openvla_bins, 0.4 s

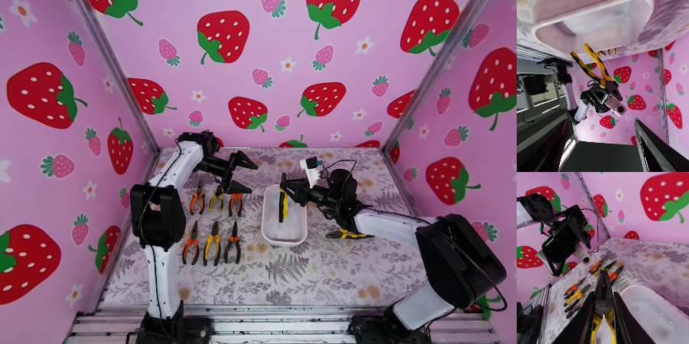R 91 43 739, -86 -26 45, 51 -27 82, 28. L -22 21 713, 93 34 14, 23 -84 49, 87. Camera 797, -1 -64 -77

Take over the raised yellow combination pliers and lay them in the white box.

110 125 121 194 88 111 0 128 128 128 127 127 128 241
